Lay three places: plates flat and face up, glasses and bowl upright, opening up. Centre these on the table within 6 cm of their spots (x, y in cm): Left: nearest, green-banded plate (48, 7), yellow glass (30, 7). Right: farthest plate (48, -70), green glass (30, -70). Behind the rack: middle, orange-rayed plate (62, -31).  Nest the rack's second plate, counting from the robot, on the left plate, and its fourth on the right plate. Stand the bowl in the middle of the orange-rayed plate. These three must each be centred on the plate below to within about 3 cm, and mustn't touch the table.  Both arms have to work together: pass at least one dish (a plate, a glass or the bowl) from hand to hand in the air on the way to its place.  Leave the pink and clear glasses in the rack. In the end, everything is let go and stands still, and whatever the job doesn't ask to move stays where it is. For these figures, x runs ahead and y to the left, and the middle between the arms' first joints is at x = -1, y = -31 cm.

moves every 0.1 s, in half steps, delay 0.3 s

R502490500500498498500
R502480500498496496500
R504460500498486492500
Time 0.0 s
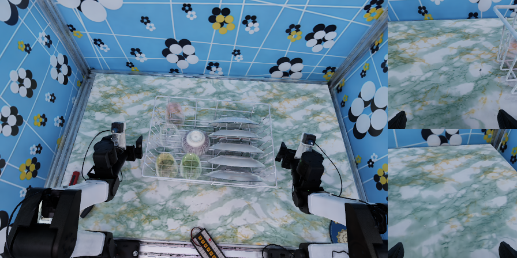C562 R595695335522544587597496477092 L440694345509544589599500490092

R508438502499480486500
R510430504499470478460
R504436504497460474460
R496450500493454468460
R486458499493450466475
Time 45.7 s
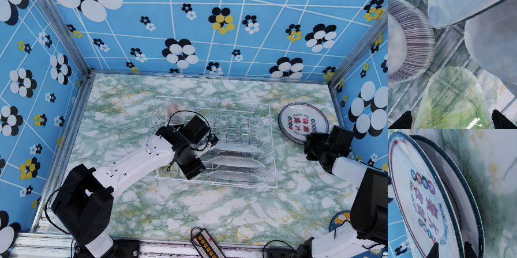C562 R612704348504571570497570429023 L499693317517598513555501416081

R495516484490500502500
R495516484490500502500
R495516484490500504500
R495516484490500504500
R495516484490500504500
R495514482490500502500 L500500500500500500460
R495512478490500502500 L500500500500500500460
R495506470492500502500 L500500500500500500460
R496502462492500502500 L500500500500500500460
R496502448492500502500 L500496500500500500460
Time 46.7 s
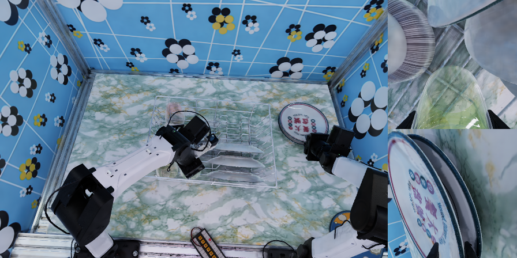C562 R612704347503572569497570428023 L499694317517598513555501416069

R493506436490500504500 L500492500
R491500430488500505500 L500478500
R493494430488500505500 L500462500
R487492425484498507500 L500432500
R480496419480498511500 L502406504
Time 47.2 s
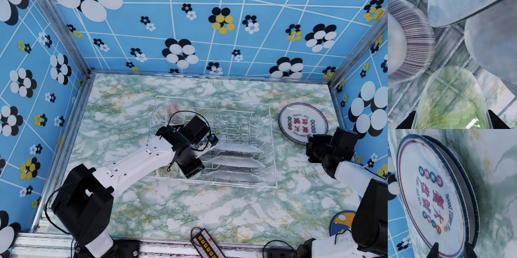C562 R612699344505570571498571430023 L499694317517598513555501416069

R468494417481492515500 L502382504
R458492420483488517500 L498372498
R443500422487480519500 L496372490500502492490
R429508427491474520500 L493376484499502488490
R419520434495468522518 L493394478503506478490
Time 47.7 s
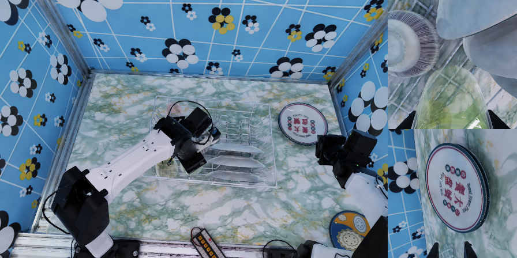C562 R612683337505564576500576435023 L500682318517598513555502416069

R415524442497464524518 L495400476506508466490
R414524450501464524510 L499414474512512453490
R412520454503462522500 L503432478516514447490
R410516456505462522500 L513452481520518443490
R412508460509462520500 L526454489525520439490
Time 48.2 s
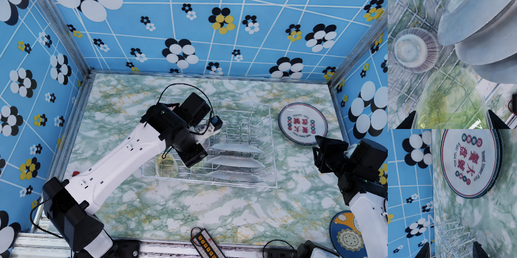C562 R602673329492558581505582443041 L501666317524596514554499416069

R408504462509460520500 L532448493529522435490
R410500464511460520500 L534438497533522430490
R412498464511460520500 L536430498535522428490
R412498462511460520500 L536426496535522428490
R412498462511460520500 L536422496535524428490
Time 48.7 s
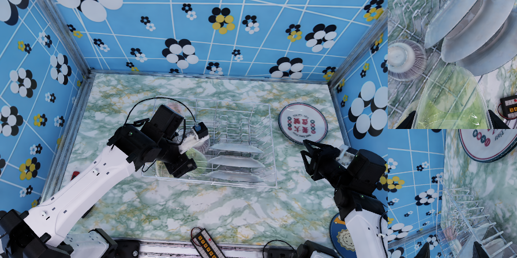C562 R589668323471546584509589455041 L498664311549586517549489413069

R414496462511460522500 L532418495537524428490
R418494462509462522500 L530414493537524428490
R420492461509462520500 L526410489537524428490
R422492461509462520500 L521404485539524426490
R424492461509462518500 L517402481541524428490
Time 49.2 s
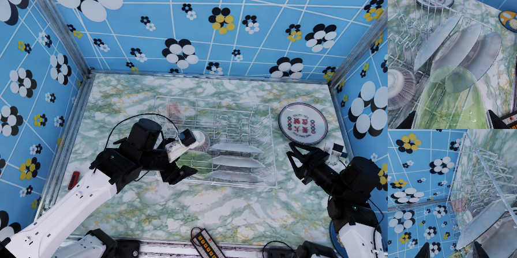C562 R572659317447528580512596474041 L500662307577560520537484408069

R426494461507462518500 L511398477543526428490
R428490461507462516500 L507392476545526430490
R430490463509462514500 L503390474543526434490
R432492465509462514500 L499392470543524438490
R434492465509464514500 L497404474540522450490
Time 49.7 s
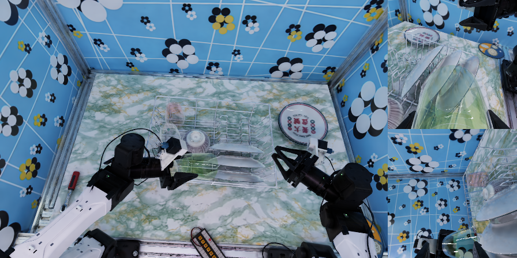C562 R557651311428512568509599492041 L502659304594528518524482405069

R436494467507464512500 L495418476536518460490
R436494467507466512500 L493426482533512473490
R443500470504470510500 L493440486527508481490
R453508478500476508500 L494454490521504487490
R461516484496482506500 L494464494518502491490
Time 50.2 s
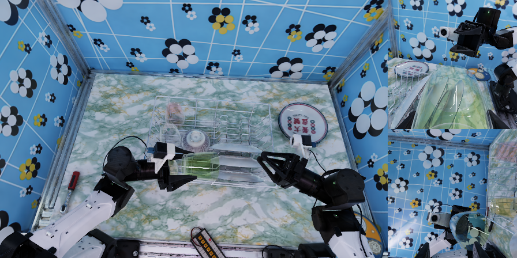C562 R543642303413497549502599510041 L502651301599500511511488401069

R467520487494488504500 L494470496516502493490
R472526491492490502500 L494472496516502493490
R478530501488494501500 L494472496516500493490
R482536507486498499500 L494472498514500493490
R488536511484500499500 L494474498514500493490
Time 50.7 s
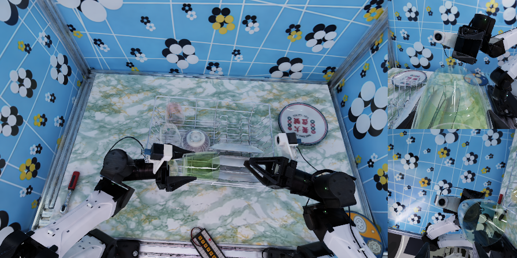C562 R534636297406489533495598520041 L502648300600495508507492401069

R486534511484500499500 L494474498514500493490
R487534513484502499500 L494474498514500493490
R482534511484500499500 L494476498514500495490
R487532513484502499500 L494476498514500495490
R493534516484504499500 L494476498514500495490
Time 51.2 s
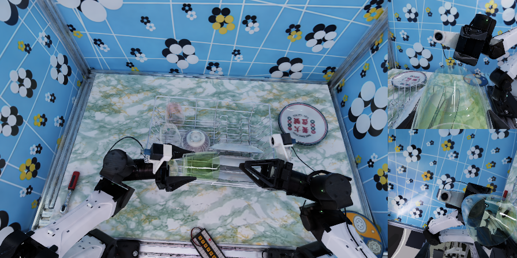C562 R531636295405487529493597522041 L502647300600495508507492401069

R497534518486504497500 L494476498514500495490
R499534518484504497500 L494476498514500495490
R499536516484504497500 L494476498514500495490
R499534516484504497500 L494476498514500495490
R499534516484504497500 L494476498514500495490
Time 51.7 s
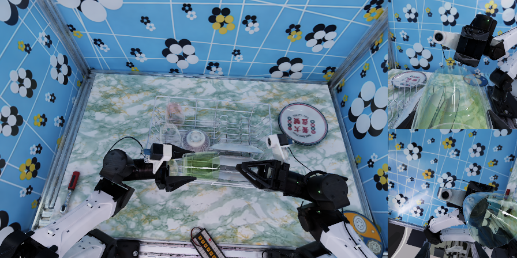C562 R529635295405486528492597522041 L502647300600495508507492401069

R499534516484504497500 L496478498514500495490
R499534516484504497500 L498478498512500495490
R499534516484504497500 L500482498510500496490
R499534514486502497500 L500486500508500498490
R498530510486502497500 L500486500508500498490
R498524504490500498500 L500488500508500498490
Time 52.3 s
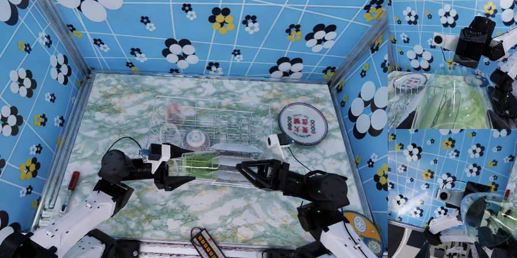C562 R529636295405486528492597521041 L501646299600494508507494400069

R500520502492500498500 L500488500508500498490
R500518500492500498500 L500488500508500498490
R500516500494500498500 L500488500506500498490
R500516500494500498500 L500488500506500498490
R500516500494500498500 L500488500506500498490
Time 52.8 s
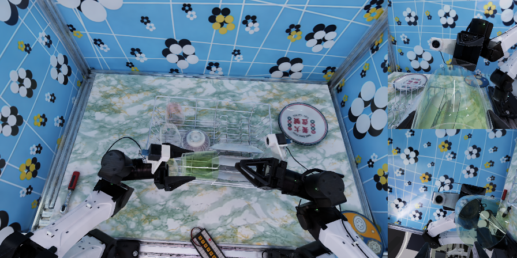C562 R529638297405488530493598518041 L501646299599493507507495400069

R500516500494500498500 L500488500506500498490
R500516500494500498500 L500490500
R500514500494500498500 L500490500
R500510500 L500490500
R500506500 L500490500
R500504500 L500492502
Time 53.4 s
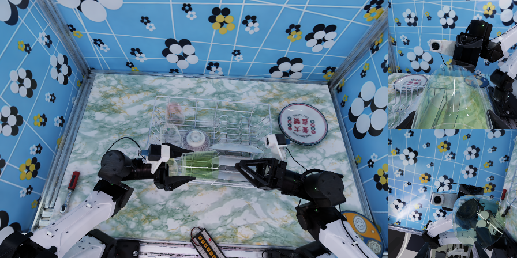C562 R529639297405488530493598517041 L501646299599493507507496400069

R500504498 L500492502
L500492502
L500492502
L500492502
L500492502
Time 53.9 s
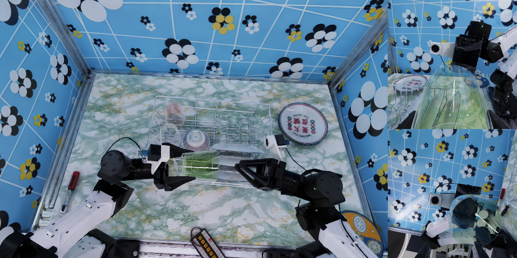C562 R529640297405489531494599515041 L501645299599493507507496400069

L500492502
R494498500 L500492502
R488496503 L500492502
R472492505 L500492502
R462488512 L500492502
R451482518 L500492502
R449470522506504502500 L500494502
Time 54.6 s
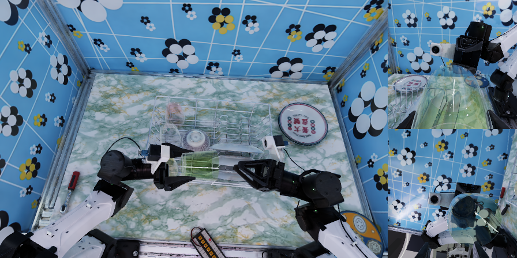C562 R527640296405490530494599515041 L501645299599492507507496400069

R463468522510506502500 L500494500
R469470519510506502500 L500496500
R473470517510506504500
R469470513510504504500
R474472511510504504500
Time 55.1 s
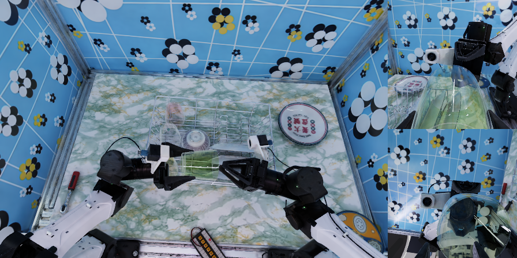C562 R518641297404492528495599511041 L501645299599492507507497400069

R480468511512504503500
R482464511512504503500
R480464509512504503500
R480468507512502503500
R482474509510502502500
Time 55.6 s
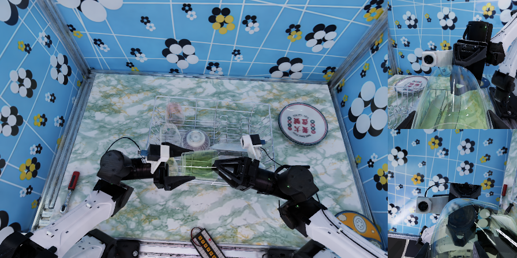C562 R513641297405493529495599510041 L501645299599492507507498400069

R484476509510502502500
R488472509510502504500
R492472506510502504500
R496472508510502504500
R496472506510500504500
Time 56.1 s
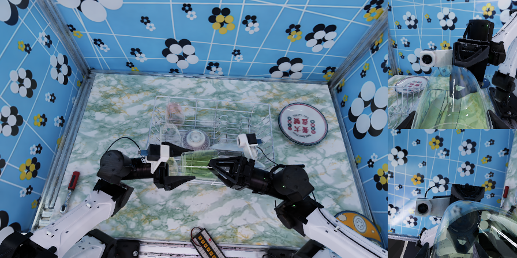C562 R510640297405492530496599511041 L501645299599492507507498400069

R496472506510500504500
R496472506510500504500
R496472506510500504500
R496472506510500504500
R496472506510500504500
R496476504508500504500
R498484502506500502500
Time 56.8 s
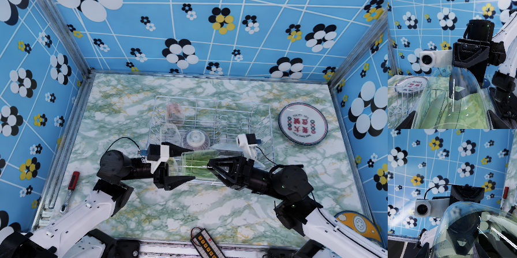C562 R510640298405492531496599511041 L501644299599492507507498400069

R500492500
R500494500
R500494500
R500494500
R500494500
